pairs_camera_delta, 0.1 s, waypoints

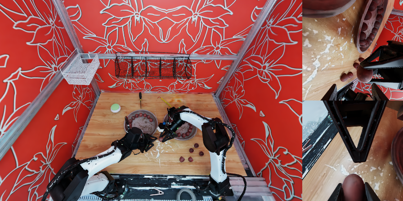R 73 250 796, -67 74 9, -45 -49 74, 29. L 17 261 776, 76 11 64, 39 -86 -32, 51. Camera 861, 1 -66 -75

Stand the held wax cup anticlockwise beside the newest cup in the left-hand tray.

R: position x=-4 y=+1 z=+0 rotation rx=-0.2 ry=-1.0 rz=+0.4 grip=-6 | L: position x=+10 y=-12 z=-9 rotation rx=+3.0 ry=+4.3 rz=-2.7 grip=+1
